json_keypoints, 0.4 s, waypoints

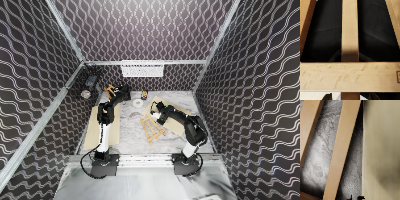R 290 -130 76, 10 14 -98, 84 -55 1, 5. L 569 287 84, 49 49 -72, 71 -70 1, 39. Camera -128 -37 911, 63 0 -78, -1 -100 0
{"right": {"points": [277.9, -147.2, 193.9, 279.7, -122.8, 75.8, 300.9, -136.8, 75.9]}, "left": {"points": [510.2, 228.0, 169.9, 590.1, 266.6, 83.8, 547.9, 308.0, 83.5]}}

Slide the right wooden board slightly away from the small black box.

{"right": {"points": [280.0, -145.5, 164.4, 282.1, -121.7, 46.1, 302.8, -135.3, 46.3]}, "left": {"points": [499.0, 219.0, 182.0, 581.7, 252.5, 94.5, 532.5, 301.8, 94.6]}}
